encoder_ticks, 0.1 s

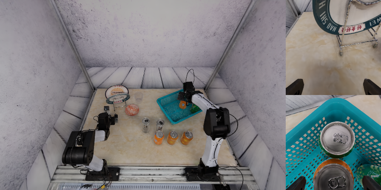R joints 6 116 93 -32 15 21, 522 -298 124, 57 -21 -80, -35 -94 0, 81. L joints 1 88 24 35 -5 0, 384 325 81, 87 9 -48, 8 -100 -6, 88. Camera -125 53 898, 66 1 -75, 0 -100 -1
2120,3373,3105,1679,2220,2290,81,2056,3047,2323,2441,1990,2053,88

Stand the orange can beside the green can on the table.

2119,3380,3077,1723,2219,2289,82,2056,3047,2323,2441,1990,2053,88
